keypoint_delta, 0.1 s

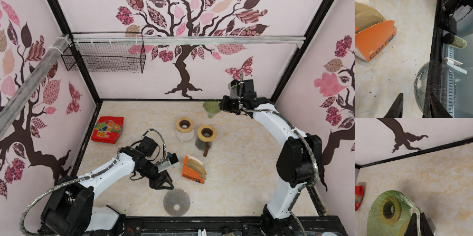R 216 660 646, -37 67 65, 90 42 9, 7. L -32 770 298, 70 69 -20, 20 -45 -87, 33. Camera 885, 0 76 65, 100 0 0

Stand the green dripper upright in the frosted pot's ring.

R466496505478499481468496486 L500500500499502504501498496
